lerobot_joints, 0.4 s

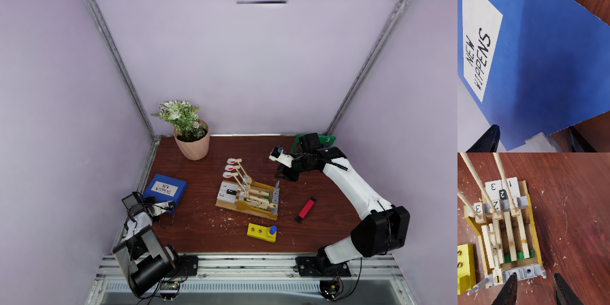R joints 14 87 81 -58 -30 -45, 324 -140 214, 25 57 -78, 91 -41 -1, 34. L joints 38 69 24 -11 14 109, 243 444 40, 58 15 -80, -77 -20 -60, 63. Camera -123 67 884, 64 1 -77, 0 -100 -1
{"right_j1.pos": 14.4, "right_j2.pos": 87.2, "right_j3.pos": 81.1, "right_j4.pos": -58.0, "right_j5.pos": -29.5, "right_j6.pos": -45.0, "right_grip.pos": 39, "left_j1.pos": 38.0, "left_j2.pos": 69.0, "left_j3.pos": 24.4, "left_j4.pos": -10.7, "left_j5.pos": 14.1, "left_j6.pos": 109.1, "left_grip.pos": 73}

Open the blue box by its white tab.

{"right_j1.pos": 14.4, "right_j2.pos": 87.2, "right_j3.pos": 81.1, "right_j4.pos": -58.0, "right_j5.pos": -29.5, "right_j6.pos": -45.0, "right_grip.pos": 40, "left_j1.pos": 36.6, "left_j2.pos": 67.4, "left_j3.pos": 31.2, "left_j4.pos": -21.2, "left_j5.pos": 12.4, "left_j6.pos": 107.4, "left_grip.pos": 71}
